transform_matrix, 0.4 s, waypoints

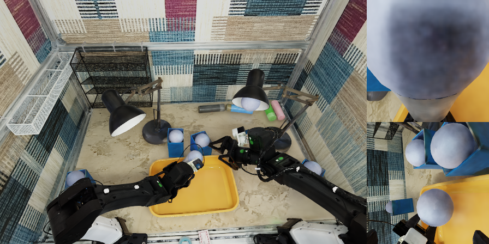R 276 -57 201, 43 76 -48, -6 -51 -86, 89. L 266 83 99, 79 -19 -58, -58 -55 -61, 24. Camera -163 71 886, 65 0 -76, 1 -100 0
right matrix: 0.898 -0.063 0.435 0.276 -0.404 -0.507 0.761 -0.057 0.172 -0.859 -0.481 0.201; gripper: 0.089
left matrix: 0.200 -0.577 0.792 0.266 -0.814 -0.547 -0.193 0.083 0.545 -0.607 -0.579 0.099; gripper: 0.024

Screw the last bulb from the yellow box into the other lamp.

right matrix: 0.922 -0.217 0.320 0.269 -0.384 -0.408 0.828 -0.055 -0.049 -0.887 -0.460 0.209; gripper: 0.090
left matrix: -0.001 -0.437 0.899 0.286 -0.843 -0.483 -0.236 0.066 0.538 -0.758 -0.368 0.139; gripper: 0.013
